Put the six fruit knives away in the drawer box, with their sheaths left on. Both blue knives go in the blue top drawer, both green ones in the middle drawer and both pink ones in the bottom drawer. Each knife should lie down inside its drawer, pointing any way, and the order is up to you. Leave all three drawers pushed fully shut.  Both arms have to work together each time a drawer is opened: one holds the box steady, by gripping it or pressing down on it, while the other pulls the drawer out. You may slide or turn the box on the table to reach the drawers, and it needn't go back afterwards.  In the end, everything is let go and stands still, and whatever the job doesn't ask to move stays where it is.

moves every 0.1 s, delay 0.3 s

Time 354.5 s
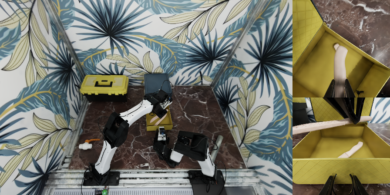C552 R526719345496520598600500504031 L531702369535590526561499421015

L500543505
L501540506
L500535506
L498534504
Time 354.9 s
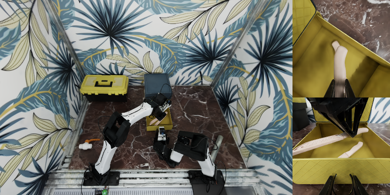C552 R526719345496520598600500504031 L530711368535590526561499421015

L497531502498501503490
L496530501497501503490
L496528501497501503514
L495527501497501503512
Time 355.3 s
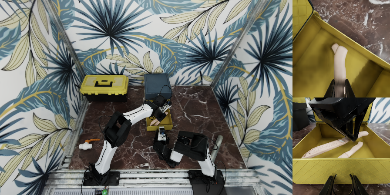C552 R526719345496520598600500504031 L532713369537589528561500421015

L494519499497500503510
L492511498497500503500
L487497494497500503500
L481482490497500503500
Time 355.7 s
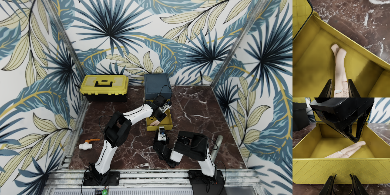C552 R526719345496520598600500504031 L532713369537589528561500420026

R500500508 L477466487498500502500
R499500516 L474455486
R498500533 L456455483500496499516
R496499547 L438461481501492498516
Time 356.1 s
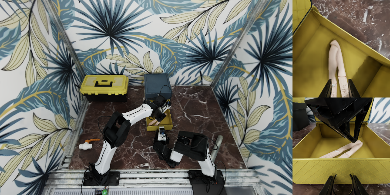C552 R526719345496520598600500504031 L529708366536590527560500420026

R495499558 L424469472503485495525
R495499562 L423473468506480492517
R495499561 L432477460511477489525
R495499559 L439478460515474487517
